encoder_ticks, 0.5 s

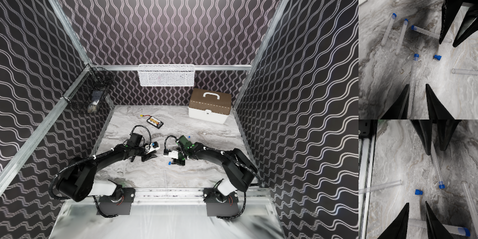R joints 45 87 47 -23 -23 -36, 191 -20 63, 1 57 -82, 100 -5 -2, 30. L joints -23 79 34 -15 34 43, 234 104 64, 17 -67 -72, -97 -25 1, 31. Camera -135 -57 891, 63 0 -78, 0 -100 0
2557,3042,2580,1791,1784,1636,30,1784,2942,2438,1874,2430,2541,31

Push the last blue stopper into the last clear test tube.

2738,2838,2380,1897,1997,1979,30,1643,2889,2389,1948,2218,2267,30
